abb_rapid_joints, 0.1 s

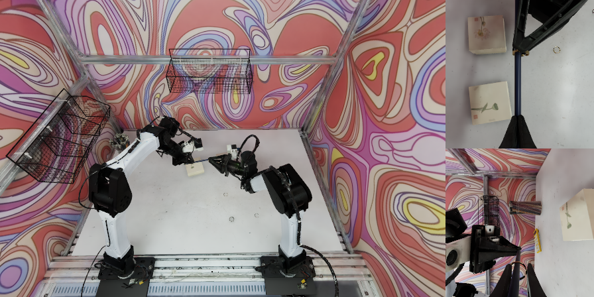R joints 23 115 51 60 -45 86, 404 -11 153, 38 92 -6, 0 -7 -100, 18. L joints -20 116 104 -63 29 58, 397 81 157, 7 -53 -84, -99 -16 2, 5. Camera -120 -60 878, 63 0 -77, -1 -100 0
T_ROB_R: MoveAbsJ [22.8,114.9,50.9,59.6,-45.1,85.5], vmax, fine, tool0;
T_ROB_R: g_MoveTo 18.3;
T_ROB_L: MoveAbsJ [-20.2,115.7,104.4,-62.6,28.9,57.6], vmax, fine, tool0;
T_ROB_L: g_MoveTo 4.8;

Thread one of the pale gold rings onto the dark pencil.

T_ROB_R: MoveAbsJ [23.3,115.7,52.0,59.6,-43.6,86.9], vmax, fine, tool0;
T_ROB_R: g_MoveTo 39.3;
T_ROB_L: g_MoveTo 0.0;
